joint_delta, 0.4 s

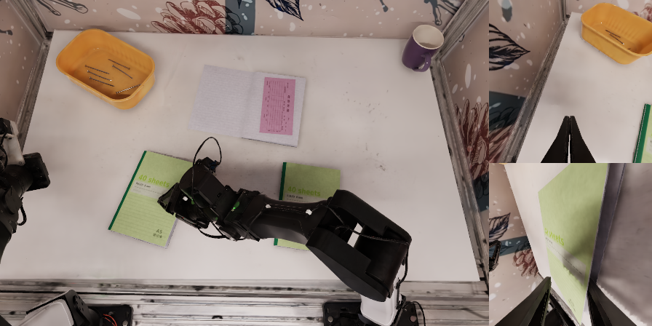R joints 58 114 61 9 -10 80, 245 131 37, 23 71 -67, -21 -64 -74, 46. L joints 25 72 39 -12 9 8, 322 419 113, 68 14 -72, 21 -98 1, 0. Camera -1 -3 854, 39 -4 -92, -2 -100 3

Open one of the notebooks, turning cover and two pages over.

R500500500496500500499
